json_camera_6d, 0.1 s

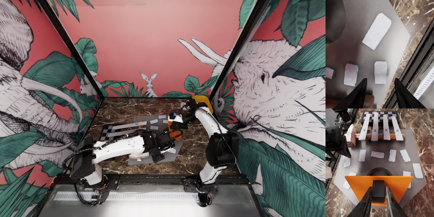R 74 123 705, -71 50 50, -9 -77 64, 24. L -27 296 661, 14 59 79, 35 72 -60, 54. Camera 796, 1 -64 -77
{"right": {"position": [0.074, 0.123, 0.705], "rotation": [-0.704, -0.407, -0.582, -0.085, -0.766, 0.638], "gripper": 0.024}, "left": {"position": [-0.027, 0.296, 0.661], "rotation": [0.928, -0.358, 0.105, 0.346, 0.722, -0.598], "gripper": 0.054}}

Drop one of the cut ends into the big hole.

{"right": {"position": [0.092, 0.119, 0.699], "rotation": [-0.573, -0.486, -0.660, -0.089, -0.764, 0.640], "gripper": 0.010}, "left": {"position": [-0.026, 0.307, 0.673], "rotation": [0.931, -0.351, 0.103, 0.339, 0.725, -0.599], "gripper": 0.054}}
